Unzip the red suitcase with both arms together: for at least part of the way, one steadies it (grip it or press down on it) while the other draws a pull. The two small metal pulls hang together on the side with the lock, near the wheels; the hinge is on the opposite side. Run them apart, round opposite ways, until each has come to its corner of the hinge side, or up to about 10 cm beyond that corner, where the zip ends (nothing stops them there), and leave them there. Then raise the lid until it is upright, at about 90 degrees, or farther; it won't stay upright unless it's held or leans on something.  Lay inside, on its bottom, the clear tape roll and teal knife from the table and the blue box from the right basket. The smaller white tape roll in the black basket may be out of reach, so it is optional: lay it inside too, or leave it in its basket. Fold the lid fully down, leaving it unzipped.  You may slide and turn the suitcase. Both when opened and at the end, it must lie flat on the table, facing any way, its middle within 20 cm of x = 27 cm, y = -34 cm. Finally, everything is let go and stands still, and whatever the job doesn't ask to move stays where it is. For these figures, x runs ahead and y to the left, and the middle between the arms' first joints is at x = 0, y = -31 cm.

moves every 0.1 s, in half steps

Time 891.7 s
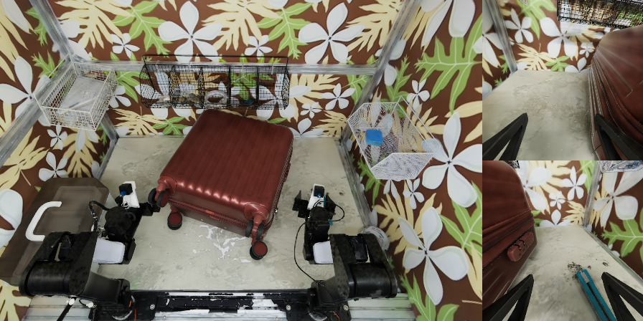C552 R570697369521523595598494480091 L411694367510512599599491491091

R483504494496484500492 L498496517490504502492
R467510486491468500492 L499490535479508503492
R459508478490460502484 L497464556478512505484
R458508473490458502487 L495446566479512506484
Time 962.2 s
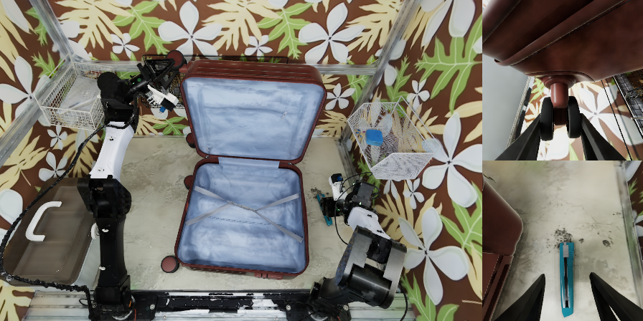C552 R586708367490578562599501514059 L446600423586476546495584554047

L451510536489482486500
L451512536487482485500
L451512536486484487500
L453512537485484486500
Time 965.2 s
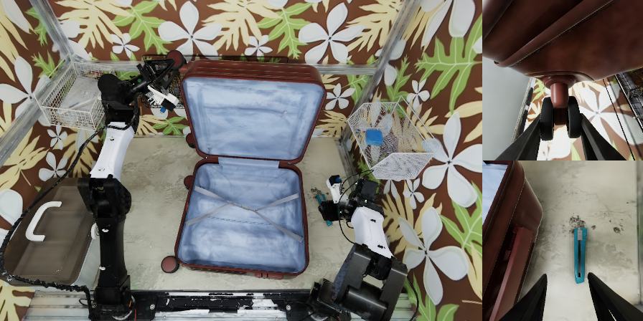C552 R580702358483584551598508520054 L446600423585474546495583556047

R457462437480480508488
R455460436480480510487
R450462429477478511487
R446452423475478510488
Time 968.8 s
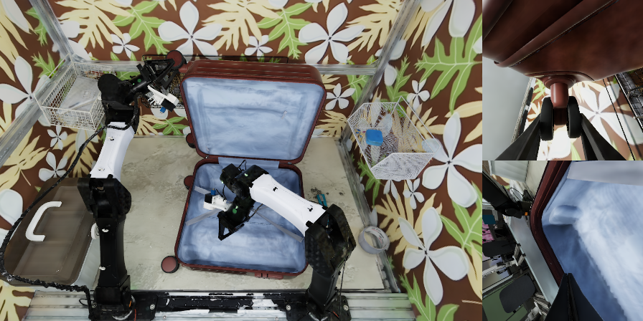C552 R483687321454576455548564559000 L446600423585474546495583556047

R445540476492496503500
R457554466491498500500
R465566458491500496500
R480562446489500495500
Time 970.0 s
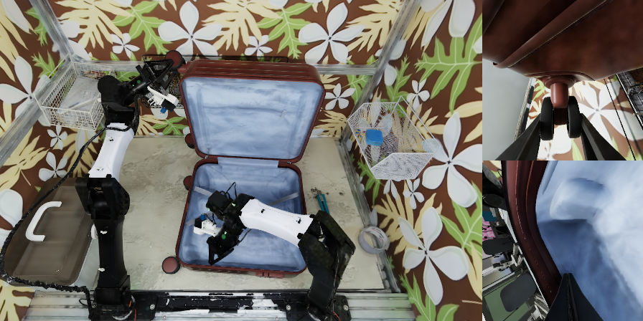C552 R477699306455575451548566558000 L445600423584473548494582557047

R511498468495498497500 L481506511484496492500
R512500466495496496500 L481506511484496492500
R514500462494496495500 L480508513482496491500
R515500456494494495500 L479508512480494490500
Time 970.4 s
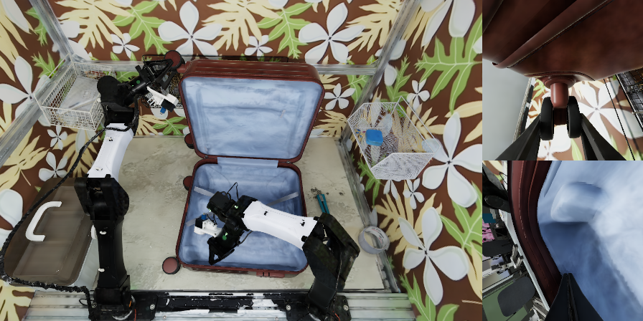C552 R477699306453575454548565558000 L444600423583473549494582556047

R516500452492494494500 L478510514480494490500
R516500452490494493500 L480508513480496490500
R516500454487492494500 L486508511482498491500
R515502456487492494500 L489506508484500492500
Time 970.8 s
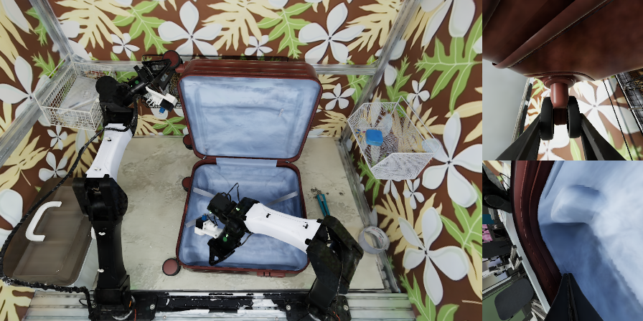C552 R477699306453576456548564559000 L443600424582473551493583555047

R515502456486492493500 L489506508484500492500
R515502456486492493500 L489506508484500492500
R515502456486492493500 L489506508485500490500
R516502459487492494500 L489506508484500492500
R516502459486492493500 L489506508484500492500
R516502459486492493500 L491506509484500492500
R516502459486492493500 L489506508484500492500
R516502459486492493500 L489506508484500492500
R516502459486492493500 L489506508484500492500
R516502459486492493500 L489506508484500492500
R516502459486492493500 L489506508484500492500
R516502459486492493500 L489506508484500492500
R516502459486492493500 L491506509484500492500
R500500500500500500500 L500500500500500500500
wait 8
R502498487498500499500 L498500504496500498500
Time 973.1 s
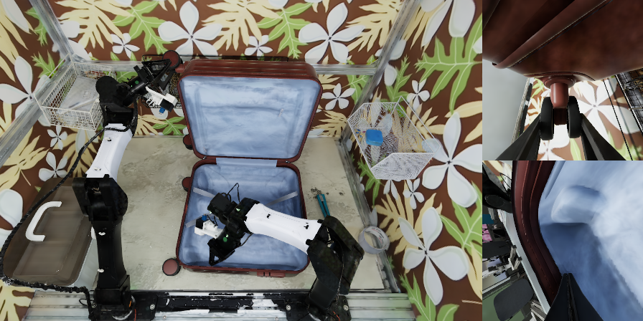C552 R477699306452576456548564560000 L443600424582473551493583555047

R501498476495500497500 L499500506493500497500
R501498465495498497500 L498498508491500496500
R503496457491496496500 L497498510491500496500
R504496446488494497500 L497496510491500496500
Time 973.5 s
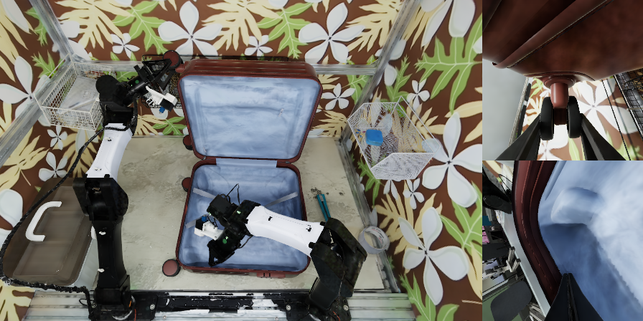C552 R477699305452578459549562561000 L443601425582474551493584554047

R505496438484494497500 L497494510490500493500
R507496435482492496500 L497490507492500494500
R506494443484492497500 L507482499495504493500
R507492454486496498500 L521472488497506492500
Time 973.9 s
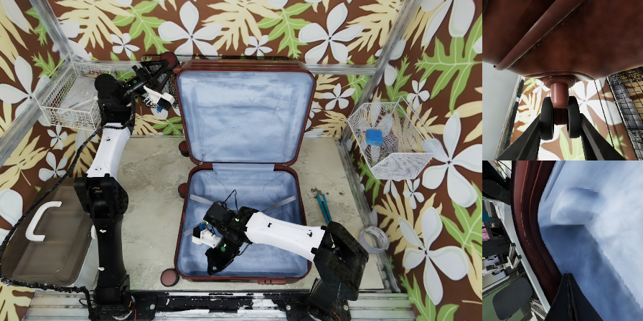C552 R477699298454577456548563561000 L439604429580477555492587548047

R509494467486498498500 L525466481501506494500
R509494467487498496500 L525460476502506492500
R510496465487496496500 L527458477503508493500
R510496461487494496500 L527456477503508493500
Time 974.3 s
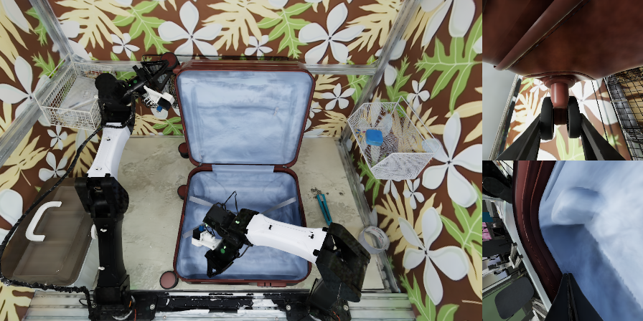C552 R477698296454576455548564560000 L439605430580478555492588546047

R510496461487494496500 L526454475506506492500
R512498466487496496500 L526450470506506492500
R514498471487496494500 L526448468510506494500
R512500475489496495500 L527444467512506493500
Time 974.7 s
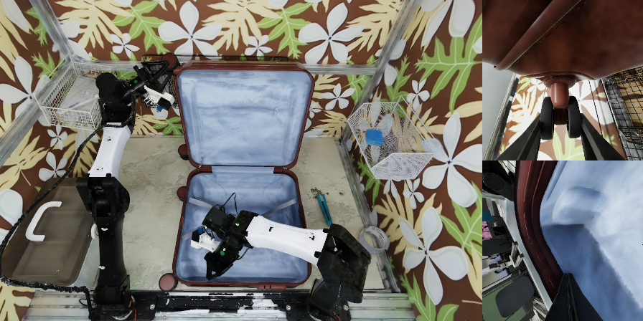C552 R476698295454576454548565560000 L439606431581479556493590544047

R512498475489496495500 L525446466511506492500
R512498475489496495500 L525446467512506493500
R512500475489496495500 L519448469512504494500
R512500475489496495500 L517448470512504494500
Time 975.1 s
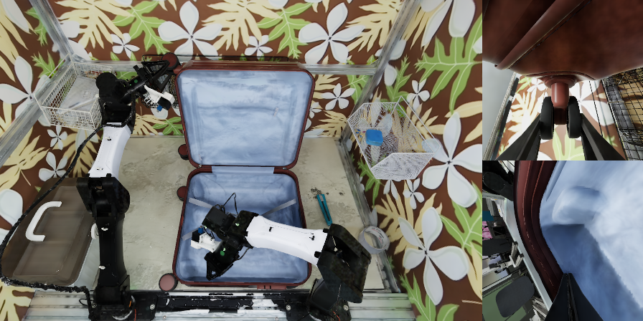C552 R477698295454576454548565560000 L439606431581479555494590543047

R512498475489496495500 L514452471512502494500
R511498477489496495500 L513452473513502495500
R511498477489496495500 L511454472513502495500
R511500477490496497500 L509454473514500498500
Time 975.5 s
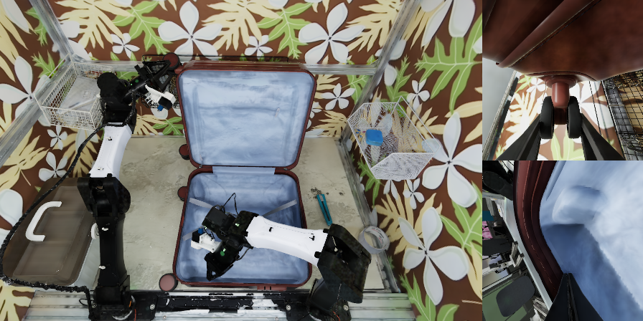C552 R477698295455576454548565559000 L440606430581479554495591542046

R510500478490496497500 L505456476514498498500
R510500480490496497500 L497458479514498498500
R509500482491496496500 L493460481513496500500
R508500484491498496500 L491462482513496500500
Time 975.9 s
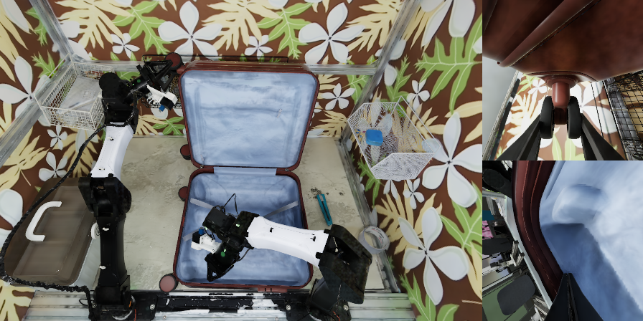C552 R477698294455576453548565559000 L442605430582478553497590543046

R507500486493498497500 L490464484512496499500
R507502486493498497500 L490466484512496499500
R507502486493498497500 L491468487512496499500
R506502487493498497500 L490470489510494498500
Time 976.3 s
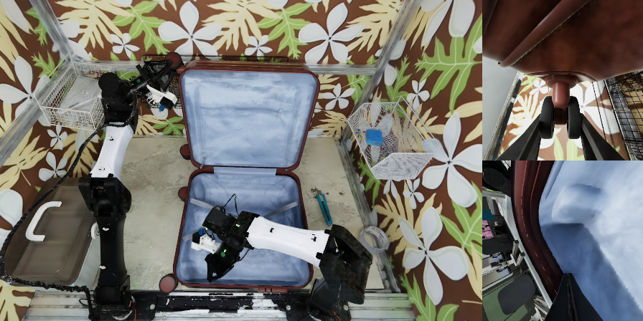C552 R477698293455576453548565559000 L442604429582477552497590544046

R506504487493498497500 L490472489510494498500
R505504489493498497500 L491476491507496499500
R505504489493498497500 L493478492505496498500
R505504489495498497500 L496480494
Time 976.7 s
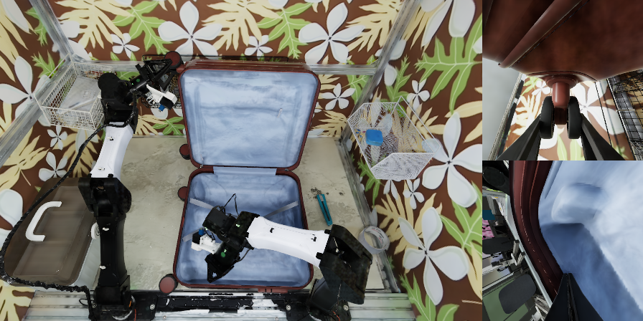C552 R477697293455575452548566558000 L442603428582476552496589546046

R505504489495498497500 L496482494
R504504491495498497500 L496484494
R504504491495498497500 L495484496
R506504492495498497500 L496490498
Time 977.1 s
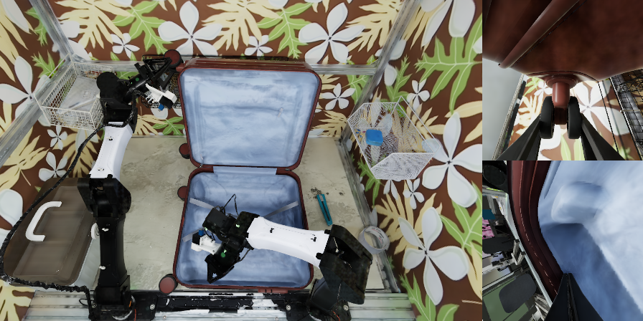C552 R477697293455575452548566558000 L443601427582476551496588548046

R505504494495498497500 L496498505
R505504494 L494504508
R504504495 L493506510
R504506495 L493506510
R504506495 L493506510
R504504495 L494504508
R504506495 L496504509
R504504495 L496504509
R504504495 L494504508
R504504495 L496504509
R521482512496498494500 L496504509
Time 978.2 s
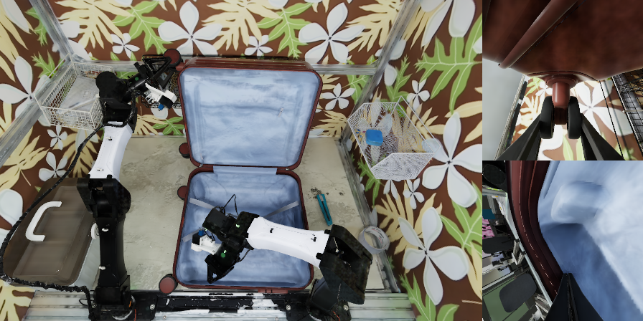C552 R478697292456575451547566558000 L443601426583475551496587549046

R538460532495496491500 L494504508
R538454559504504491500 L494504508
R526458588518514495500 L496504509
R509478596527516500500 L496504509
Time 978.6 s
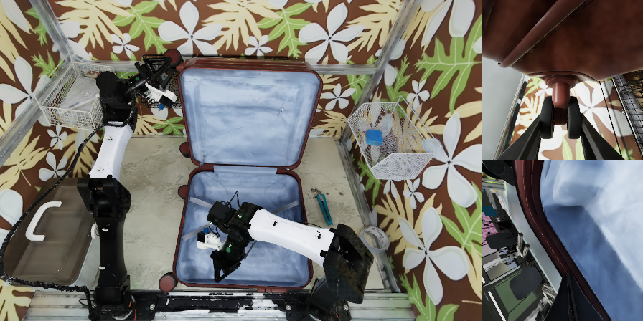C552 R484691293461574445552567554000 L443601426583476551497588548046

R501486623545524504500 L494504508
R497490643560532505500 L492502507
R496494632557528506500 L492502507
R497492643562534505500 L492502507
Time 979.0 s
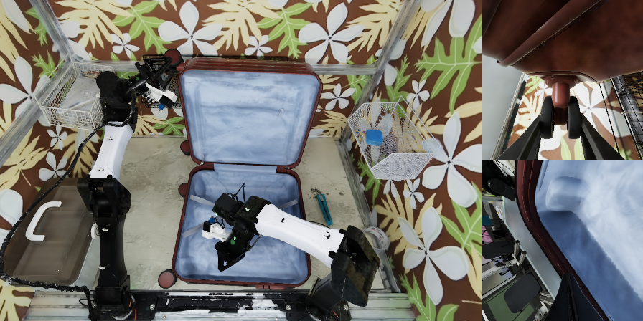C552 R486690300458579455556561556000 L443601427583476551497588547046

R501496654565538503500 L492502507
R506496672571546501500 L492502507
R504496648560538500500 L492502507
R506494652563540499500 L492500507
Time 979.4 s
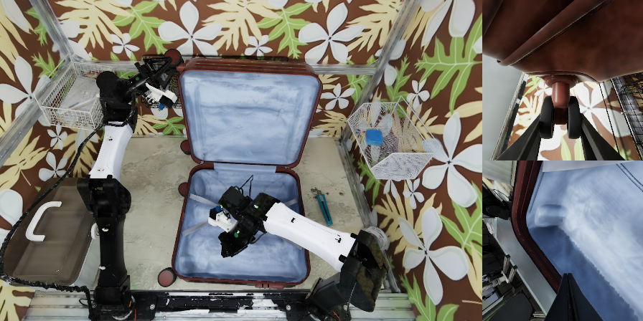C552 R488689310455585473563551558000 L443601427583476551497588547046

R509492660565542498500 L493500505
R509488647560538500500 L495500506
R511482656564542500500 L495500506
R514478664567546499500 L495500506
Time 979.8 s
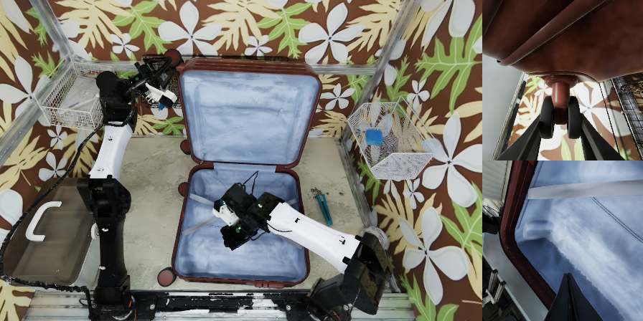C552 R489690319456589490570541559000 L443601427583476551497588547046

R512478650560540500500 L495500506
R516472659564544502500 L495500506
R520466665568548502500 L496500505
R518466651561542503500 L497502507
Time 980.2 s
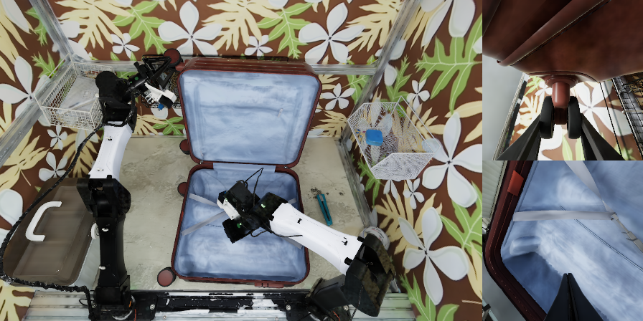C552 R491690328458590507576531556000 L443600426583476551497588548046

R521460659565546503500 L497504507
R515460638556540505500 L497504507
R523458651561544503500 L497502505
R527452664567550504500 L497502505
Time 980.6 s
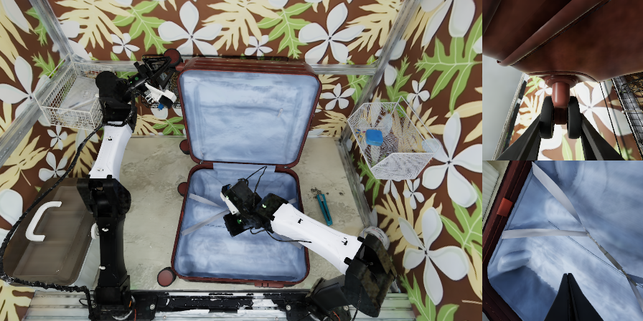C552 R492690336460589522581523553000 L443601427583476551497588548046

R526454653561546503500 L497502505
R530452659565548503500 L497502505
R525452637556542503500 L497502505
R532454649561548503500 L497502505
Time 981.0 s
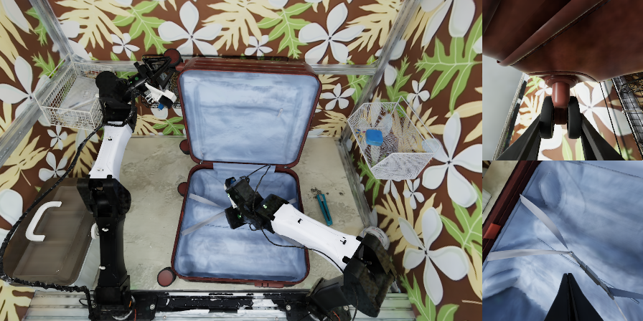C552 R494690345463585538586515548000 L443601427583476551497588548046

R535454661565552503500 L497502505
R535456648561548503500 L497502505
R539452654564552502500 L497502505
R534446632556544505500 L497502505
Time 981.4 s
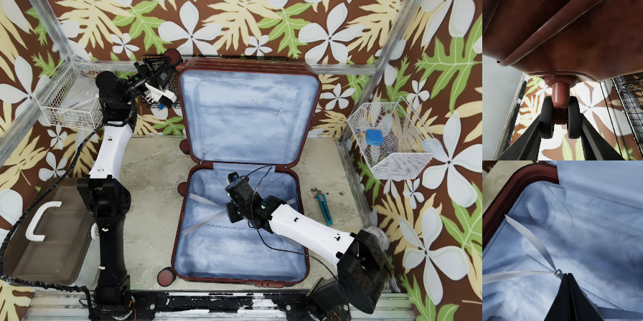C552 R495690354469579553591508541000 L443600427583475551497588548046

R535456639556544505500 L497502505
R539470641552544503500 L497502505
R538490643547542500500 L497502505
R535496635542538500500 L497502505
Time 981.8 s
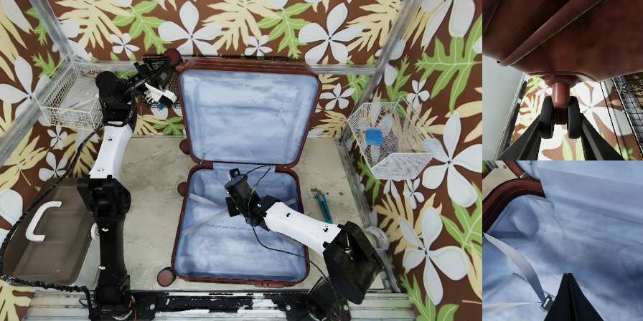C552 R496695363474575561594504535000 L443601427583475551497588548046

R534490623539532501500 L497502505
R534482614539530503500 L497502505
R533476607536528504500 L497500505
R534474601534528503500 L498498504
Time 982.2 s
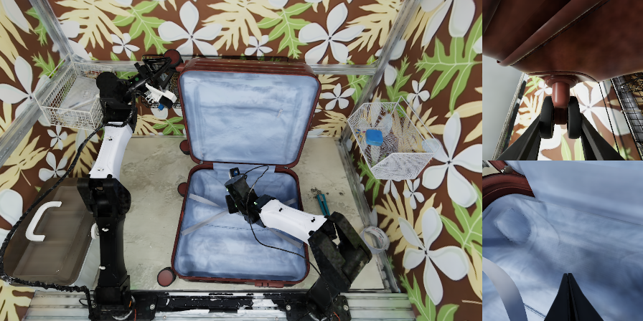C552 R496700368475574563594503533000 L443601427582476551497588548046

R534472594534526503500 L498496504
R533470592532526502500 L496496503
R534470590532526502500 L498496504
R535472588530526501500 L498496504
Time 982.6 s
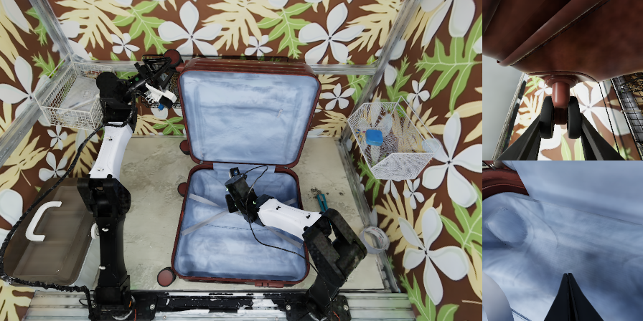C552 R496703370476573564595503532000 L443601427582476551497588548046

R535472588530526501500 L498496504
R534468585530526501500 L496496503
R533462583531526504500 L496496503
R533456583531524504500 L496496503
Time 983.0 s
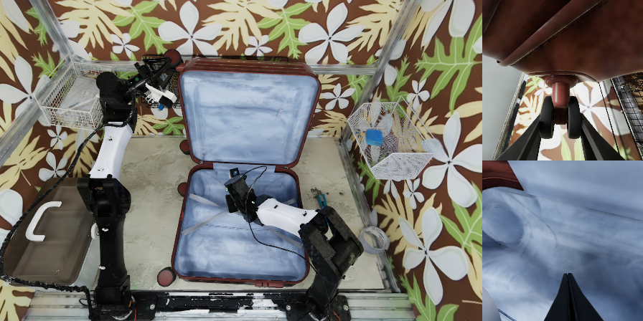C552 R496705371477574563595502532000 L443601427582476551497588548046

R534454581531524504500 L496496503
R535456579531524504500 L496496503
R535456579530524501500 L496496503
R530456572530524503500 L496496503
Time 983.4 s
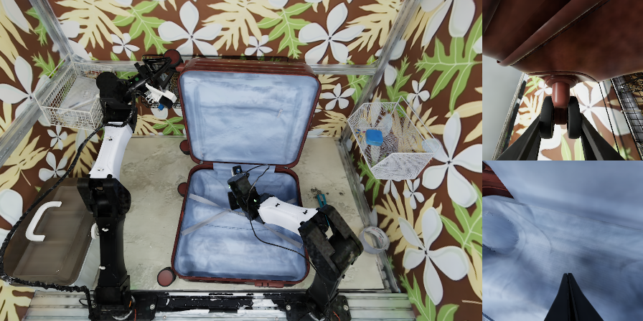C552 R498704375479572566596502529000 L443601427582476551497588548046

R517458557528518502500 L496496503
R506456543525514503500 L496496503
R502460532521510503500 L496496503
R500472522514508502500 L497496501
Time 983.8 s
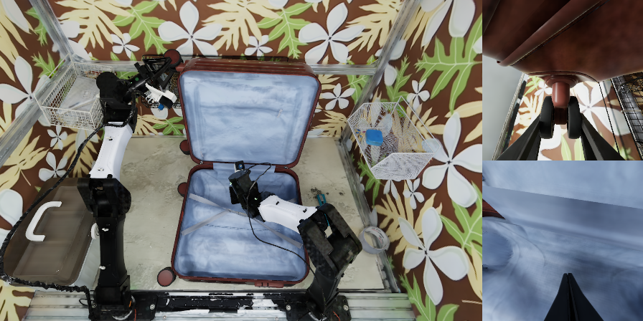C552 R500701380482566573597500524000 L443601427582476551497588548046

R501486512506504501500 L497496501
R501496503 L497496501
L497496501
R500506496 L497496501
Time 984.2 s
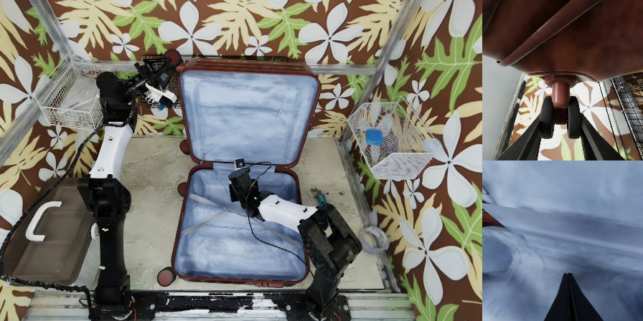C552 R500698382483563576598500522000 L443601427582476551497588548046

R500506496 L497496501
R500506496 L497496501
R500506496 L496496503
R500506496 L496496503
R500506496 L497496501
R500506496 L497496501
R499504497 L496496503
R499504497 L499496502
L499496502
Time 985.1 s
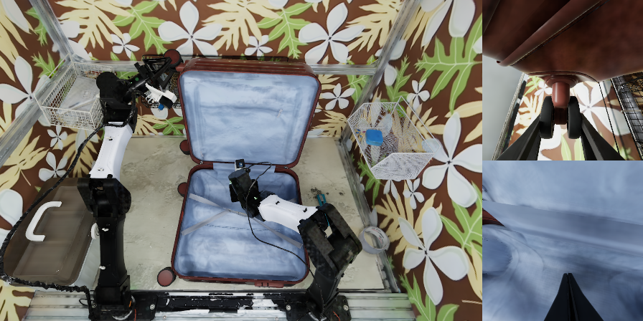C552 R500699381484564575598499522000 L443601427582476551497588548046

L496496503
L496496503
R496496522507498503500 L498496504
R492494545513498504500 L497496501
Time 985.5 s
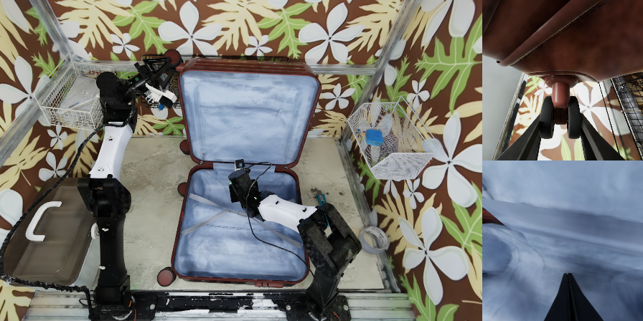C552 R500700382483564575597499522000 L443601427582476551497588548046

R492490545515498505500 L496496503
R492486549517498506500 L499496502
R493480548517498506500 L497496501
R493480543514498507500 L496496503
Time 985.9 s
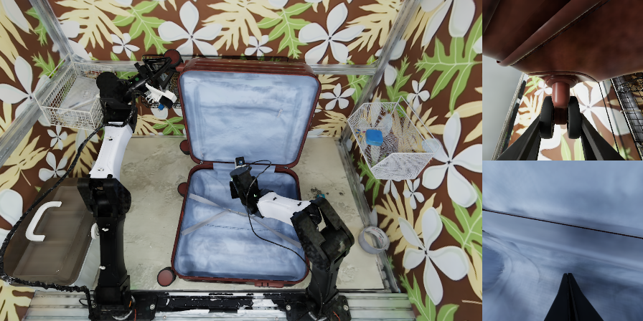C552 R500702388483561577597499522000 L443601427582476551497588548046

R494484539511500505500 L497500501
R494486535509500504500
R493486528509500504500 L496500498503498499500
R497488525507500503500 L496504498
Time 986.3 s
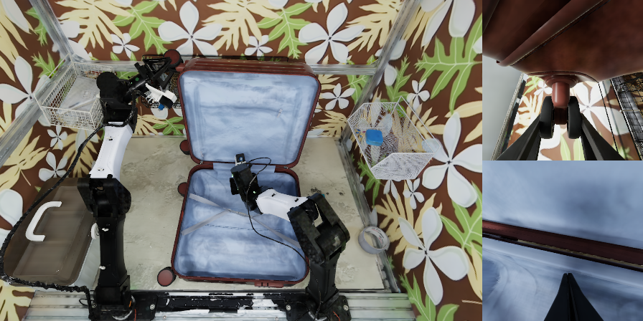C552 R500702392483559578598499522000 L442602428582475552497588547046

R498490523505500503500 L496508498
R498486528505500503500 L498508495
R498486528505500503500 L502510492502502501500
R500484527507500503500 L504506491
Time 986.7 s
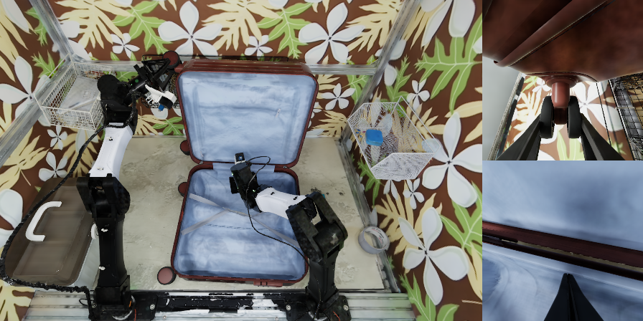C552 R499703393482560578597499523000 L441603429581474553498589546046

R502482523509502504500 L505506489505504504500
R503480521510502503500 L508510488504504506500
R503480521510502503500 L508510488504504506500
R503480521510502503500 L508510488502504505500
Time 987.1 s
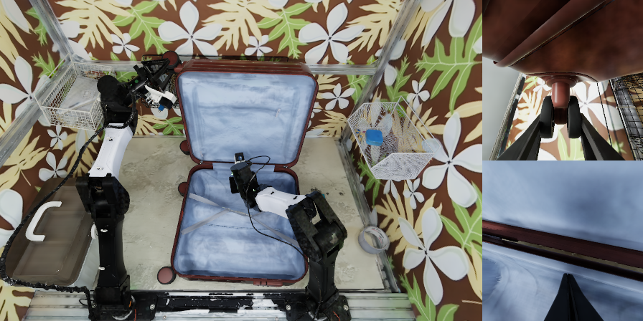C552 R499703393482561577597499524000 L441603428580473553498588547046

R503480521509504504500 L509512491502504505500
R503482521509504504500 L509512491502504505500
R504482520509504504500 L509512491501506507500
R505482518509504504500 L511512492499506506500
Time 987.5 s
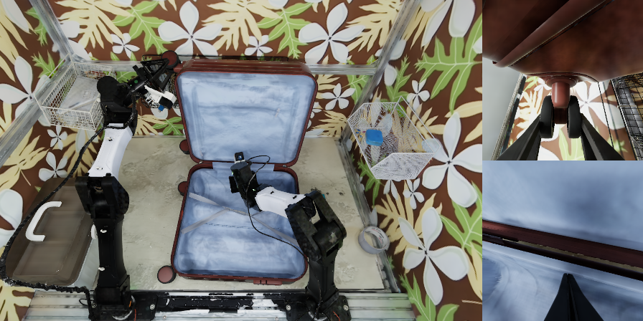C552 R499703394481560578597499524000 L440603428580473554498588548046

R505482513507504503500 L511514492499506506500
R505482513507504503500 L510514494499506506500
R506482512505504503500 L512514494499506506500
R506484512505504503500 L510514498499506506500
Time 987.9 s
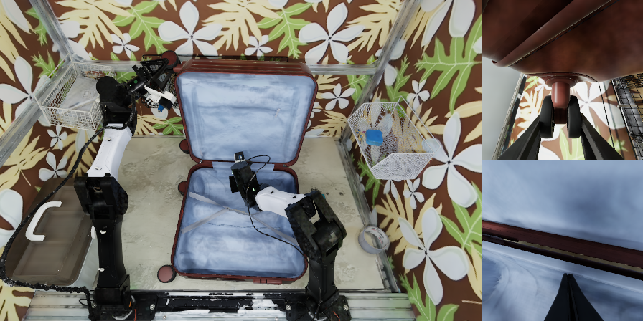C552 R499702394481560578597500524000 L440603427580473554498588548046

R504484511505504503500 L510516498499506506500
R505484509506504501500 L510514498499506506500
R505484509506504501500 L510514498499506506500
R505484509506504501500 L510514498499506506500
R503486508506504501500 L510514498499506506500
R503486508506504501500 L510514498499506506500
R503486508505504503500 L510514498499506506500
R503486508505504503500 L509514500499506506500
R503486508 L510512498499506506500
R503486508 L509514500498504504500
R500490504 L505516504
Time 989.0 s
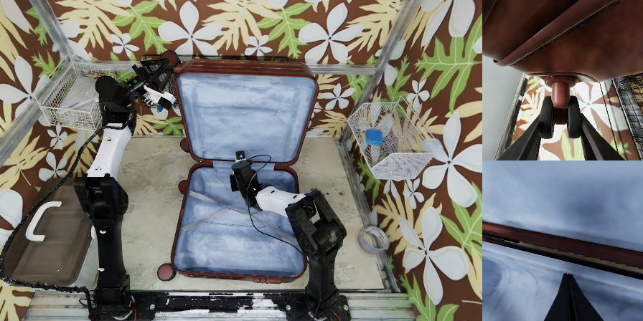C552 R499702395482558579597500523000 L441602426581473552498587549046

R499492502 L504518506
R499492502 L504516506
R499492502 L504516506
R499492502 L504516506
R499492502 L503516508
R499492502 L503516508
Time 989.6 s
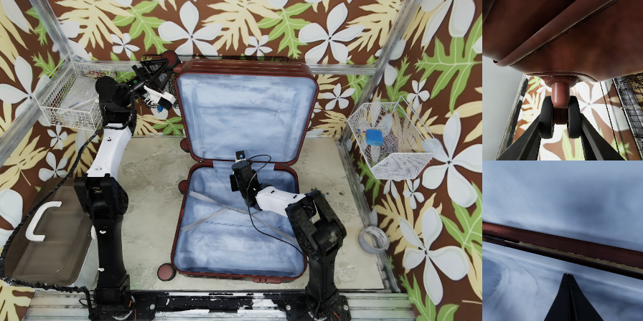C552 R499702395482558579597500523000 L441602426581472552498587550046

R499492502 L503516508
R499492502 L500516509
R499492502 L500516509495500502500
R499492502 L499516511
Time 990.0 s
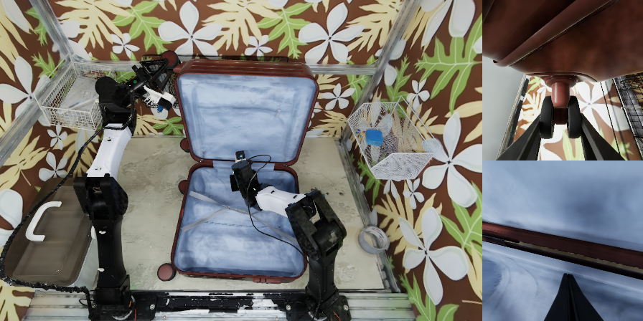C552 R499702395482558579597500523000 L441602426581472552498587550046

R499492502 L502514510
R506484474499502497500 L502514510
R515478445495502496500 L499514511
R517476442495502496500 L500514509
R524468414486498493500 L500512509
R521494383468490489500 L501512507
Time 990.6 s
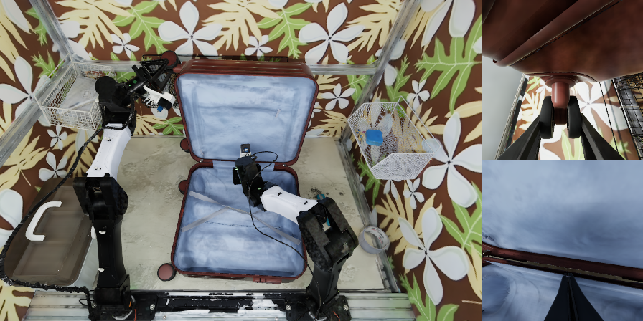C552 R503688396486548587599501516000 L440602426581473552498587549046

R532518360451484483500 L501510507
R543528352443480479500 L501510507
R527560371444480477517 L502510505
R533582381445478480517 L500510504
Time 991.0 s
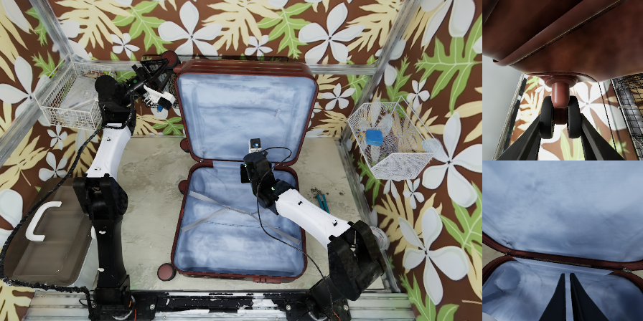C552 R510671386487548587599502514011 L440602426581474553497588548046

R516608399445476480511 L500510504
R506614410449476482500 L500510504
R515598405452476484500 L500510504
R524590400453474486500 L500508504
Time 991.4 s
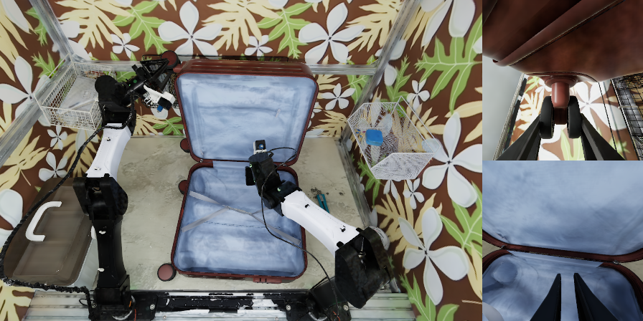C552 R514671384488552584599502513016 L440602426581474553497588548046

R545584393453476486518 L500508504
R555582391453476486518 L501508503
R556592389451474487510 L501508503
R526606399449472486519 L501506503
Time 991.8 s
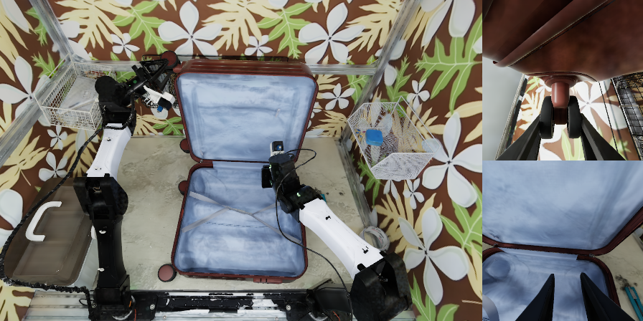C552 R529667378490553584599501511038 L440602427581473553497587549046

R526608401448472488519 L500506504
R529608399450470489510 L501506503
R517608401449470491500 L501506503
R526600401452474493500 L501506503
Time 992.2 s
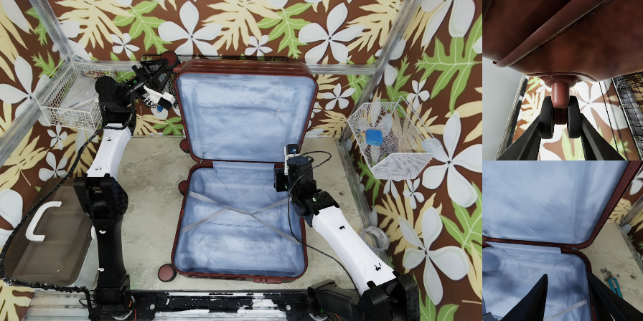C552 R539667375493555583600499509052 L440602427581473553497587550046

R523598402452472494509 L501506503
R538604398449472495509 L501506503
R547600398450474498506 L501506503
R540604399448470502500 L500506504
